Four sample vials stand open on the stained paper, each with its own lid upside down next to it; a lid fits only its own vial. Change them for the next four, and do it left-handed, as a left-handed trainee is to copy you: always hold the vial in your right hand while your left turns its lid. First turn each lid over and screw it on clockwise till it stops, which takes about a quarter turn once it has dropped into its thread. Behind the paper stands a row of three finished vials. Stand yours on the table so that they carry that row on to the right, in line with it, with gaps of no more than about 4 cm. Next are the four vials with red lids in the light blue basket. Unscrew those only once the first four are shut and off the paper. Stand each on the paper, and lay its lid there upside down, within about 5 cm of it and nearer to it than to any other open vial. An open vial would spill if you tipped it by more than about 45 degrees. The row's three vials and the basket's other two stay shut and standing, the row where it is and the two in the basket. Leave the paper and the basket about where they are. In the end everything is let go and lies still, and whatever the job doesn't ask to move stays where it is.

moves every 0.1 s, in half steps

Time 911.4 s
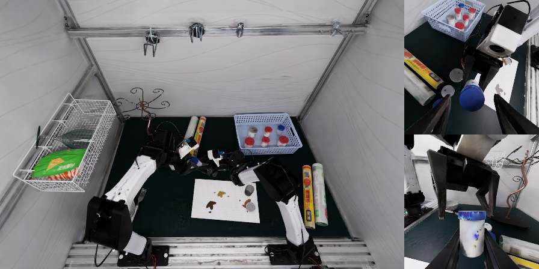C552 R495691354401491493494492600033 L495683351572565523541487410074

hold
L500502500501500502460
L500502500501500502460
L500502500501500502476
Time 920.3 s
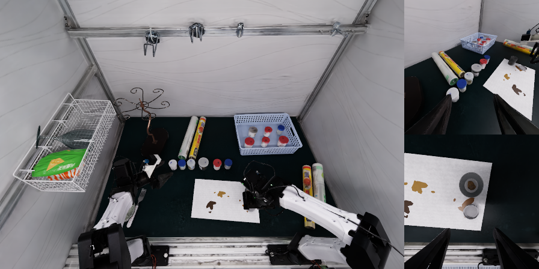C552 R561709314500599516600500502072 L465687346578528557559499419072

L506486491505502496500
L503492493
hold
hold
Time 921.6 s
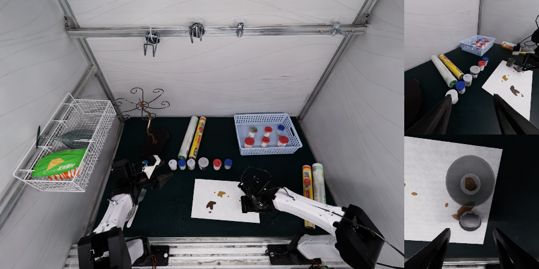C552 R561721314501599515600499503072 L466686345579526556558500419072

R491538509504500505500
R493528507
R496522505
R498512501
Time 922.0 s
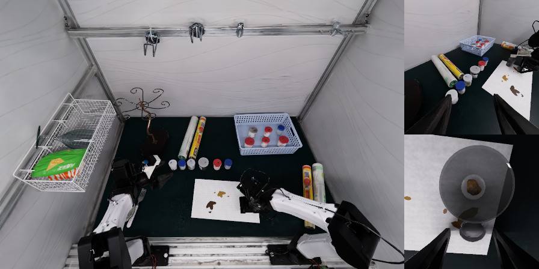C552 R560725315500599516600500502072 L466686345579526556558500419072

R502508499
R503508498
R504506495
R505508494
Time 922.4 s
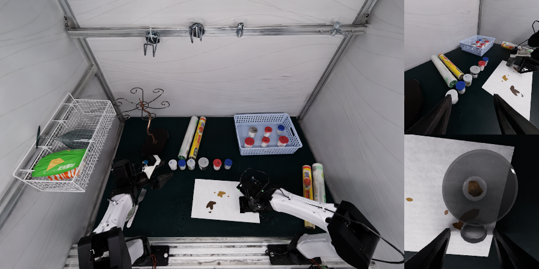C552 R560725315499599517600500502072 L466686345579526556558500419072

R507508493
R505506494
R503502498
hold
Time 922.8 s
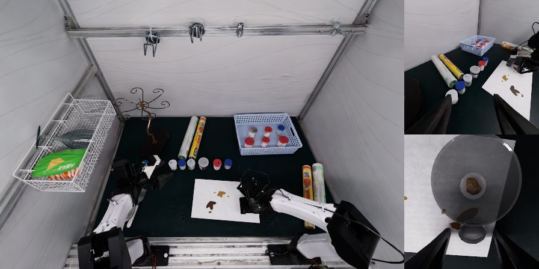C552 R560726315500599516600500503072 L466686345579526556558500419072

hold
R500500500500498500462 L530498491502510496500
R500500500501498502462 L560496481505520489500
R500500500500498500478 L603490468510534480507
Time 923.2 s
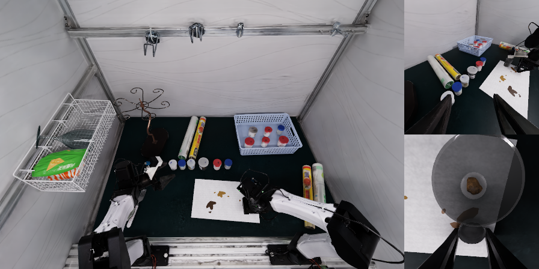C552 R560726315499599516600500503043 L470687343582524553555498416074

R500500500500500500491 L632480461515546472507
R500498500500500500491 L640468461518550467507
R500500500500500500491 L638460465520550466500
R500476500 L606454473521538470500
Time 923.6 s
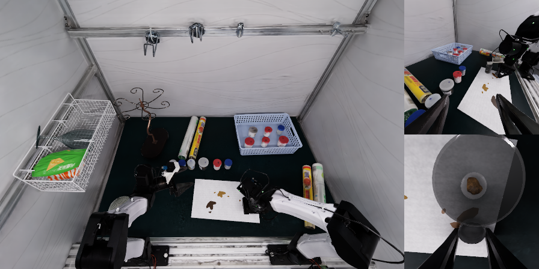C552 R560726315499599516600500503043 L492688337594512531532494405082

R500452500 L578452478522528476500
R497416502501500504490 L541456488520516483500
R492386506502500506490 L521468492515508489500
R467388516498496531490 L511480495510504493500
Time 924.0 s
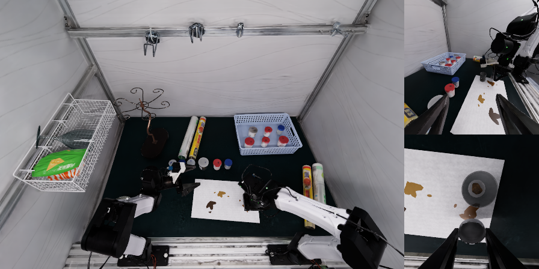C552 R558714316495598518600505504043 L498684335597502524524499403082

R448402520490494551490 L509490496505504496500
R419422528484490578490 L509496496
R390426535484482598490 L509500496
R366420542487478615490 L508500497
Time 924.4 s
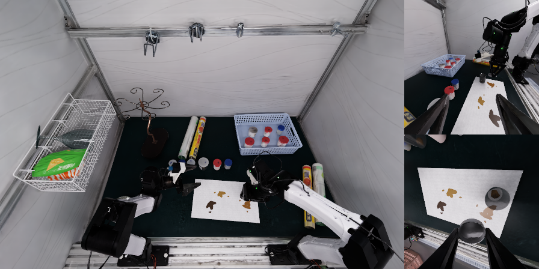C552 R550705321462592510592538501043 L499683335597501523523500403082

R348410553491476625490 L504502499
R342404557495476630490
R345400555494476632490
R354396553494478632490
